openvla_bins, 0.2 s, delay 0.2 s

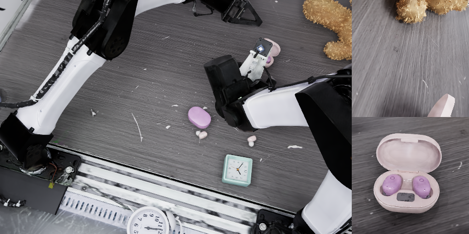R 194 -111 767, 46 -47 75, 85 48 -22, 77. L 210 -252 801, 87 44 21, -9 58 -81, 8. Camera 703, 0 -40 -92

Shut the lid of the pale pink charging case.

128 128 128 128 128 128 211 138 137 128 108 111 117 2
